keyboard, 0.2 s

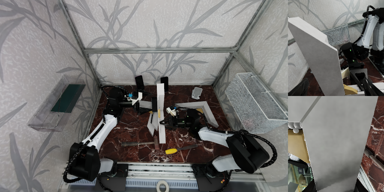R 92 691 319, -100 8 0, 8 99 12, 41. L 19 530 374, 100 -1 0, 0 26 -96, 85. Camera 892, -2 79 62, 100 3 0

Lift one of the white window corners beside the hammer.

R> d1 x14 L> w1 x1
